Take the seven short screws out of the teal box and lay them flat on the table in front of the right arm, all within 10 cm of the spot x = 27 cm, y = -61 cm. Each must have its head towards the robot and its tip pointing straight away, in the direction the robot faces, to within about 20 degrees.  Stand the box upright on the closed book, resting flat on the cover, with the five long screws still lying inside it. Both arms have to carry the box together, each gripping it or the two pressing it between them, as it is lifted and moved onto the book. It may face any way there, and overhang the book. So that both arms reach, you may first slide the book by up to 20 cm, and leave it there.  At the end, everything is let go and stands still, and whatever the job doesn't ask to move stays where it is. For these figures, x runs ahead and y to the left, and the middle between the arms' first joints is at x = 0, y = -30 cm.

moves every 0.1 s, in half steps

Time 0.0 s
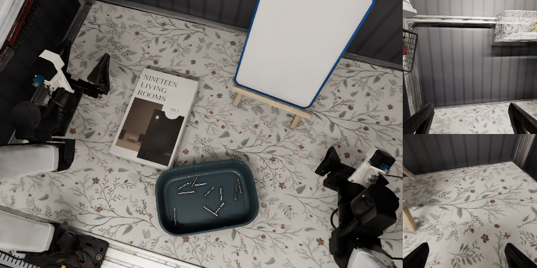C571 R594667294531540587592510463090 L437627344538474589592503461090

R474494491492504502460
R449488482483506505460
R411478468471512509460
R395474456462520511466
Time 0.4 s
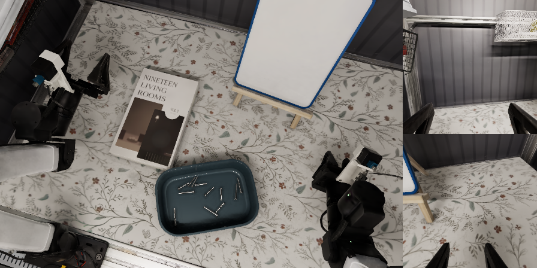C571 R581663293528545585593510464033 L437627344538474589592503461090

R380486446450528515475
R376506433438536516492
R376530428430542517500
R380544427427544515500
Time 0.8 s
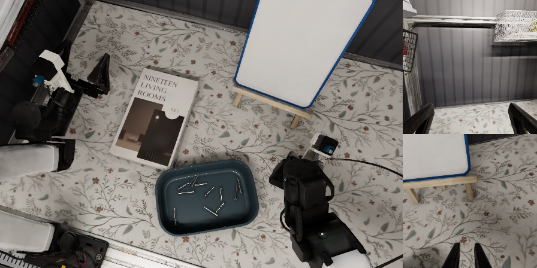C571 R553657291524566571590513459017 L437627344538474589592503461090

R386554427427546515500
R386550426431546514500
R382538425436546517500
R375530423439544520500
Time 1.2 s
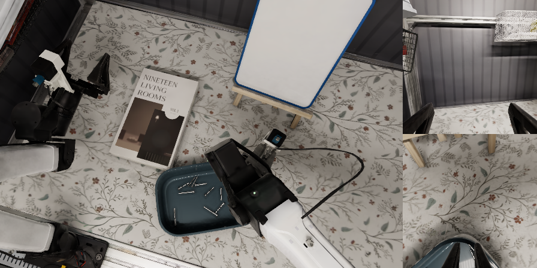C571 R527663286523586545582508443017 L437627344538474589592503461090

R389526422443538519500
R405522426447534518500
R436518433455528511500
R456514444463522509500
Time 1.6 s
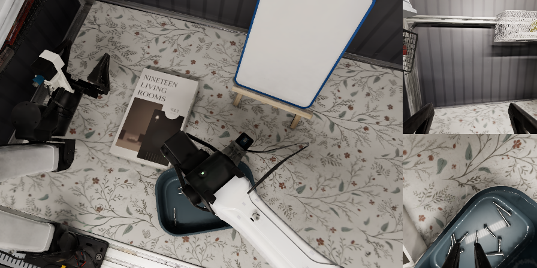C571 R508666281515596525573506432017 L437627344538474589592503461090

R484510455473516502500
R502506464480510497500
R510504472486506494500
R510504478489502493500
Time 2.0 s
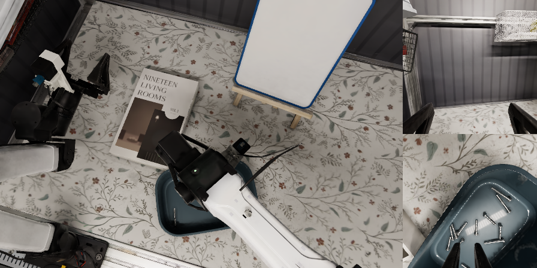C571 R506667278513597518569504428017 L437627344538474589592503461090

R509502483491502492500
R510502484491500492500
R509502487494500493500
R507504489494500495500
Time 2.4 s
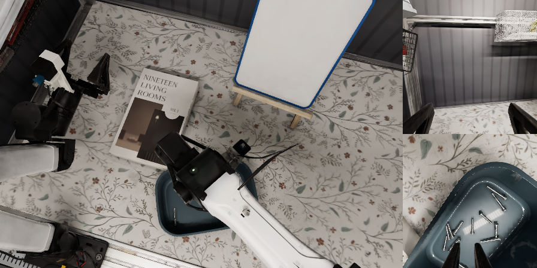C571 R507667276516598515569500428017 L437627344538474589592503461090

R504502493
R503502497
hold
hold
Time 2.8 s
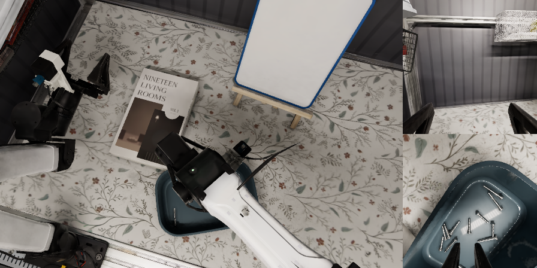C571 R507667275517598514569498428017 L437627344538474589592503461090

hold
R493524492501504502500
R487548483501506502500
R488568481500506500500
R490578486
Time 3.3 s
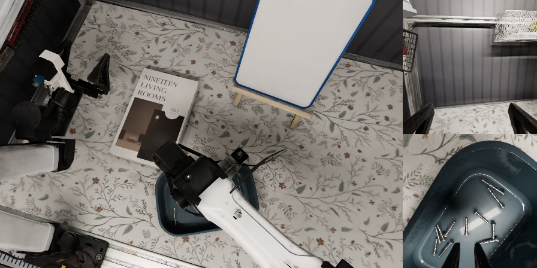C571 R506673272518598512568497427017 L437627344538474589592503461090

R494568500
R495556506504504505500
R494540508504502505500
R496532507504502505500
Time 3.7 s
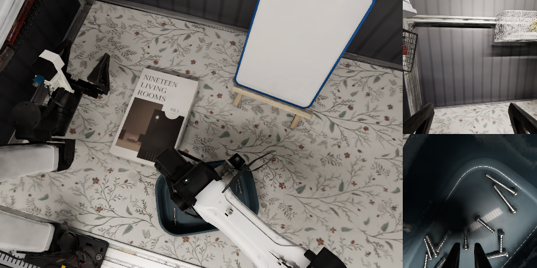C571 R506681272517598512567497426017 L437627344538474589592503461090

R500528508
R506526505
R505524503
R504522501
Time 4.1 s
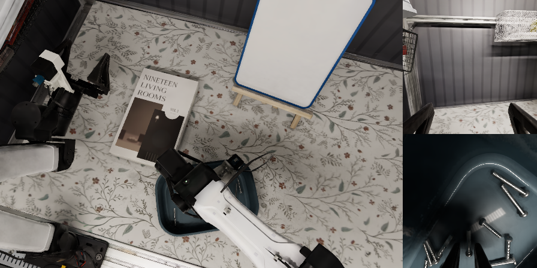C571 R505683273516598513567499426017 L437627344538474589592503461090

R504520501
R506520500
R506516498
R508514498
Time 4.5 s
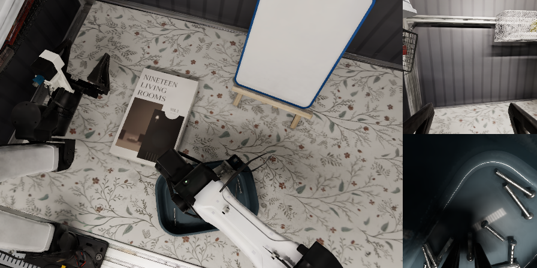C571 R505685273516598514567499426017 L437627344538474589592503461090

R508512498
R508512498
R508510498
R508510498
